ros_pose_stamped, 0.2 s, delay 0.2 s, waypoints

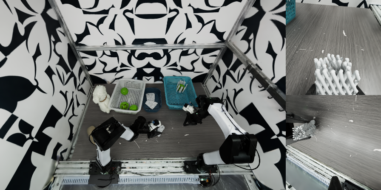R 222 -216 164, -7 50 -87, 12 -86 -50, 0. L 225 -58 63, 11 -93 -36, -99 -14 6, 41. Camera -127 63 907, 63 0 -78, -1 -100 0
right_pose: {position: {x: 0.2225, y: -0.2158, z: 0.1638}, orientation: {x: -0.963, y: -0.068, z: 0.020, w: 0.259}}
right_gripper: {position: 0.0000}
left_pose: {position: {x: 0.2250, y: -0.0579, z: 0.0634}, orientation: {x: 0.634, y: -0.529, z: 0.411, w: 0.387}}
left_gripper: {position: 0.0414}

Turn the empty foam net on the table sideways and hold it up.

right_pose: {position: {x: 0.2329, y: -0.1709, z: 0.1788}, orientation: {x: -0.963, y: -0.066, z: 0.020, w: 0.259}}
left_pose: {position: {x: 0.2309, y: -0.0660, z: 0.0754}, orientation: {x: 0.583, y: -0.512, z: 0.474, w: 0.417}}
left_gripper: {position: 0.0407}
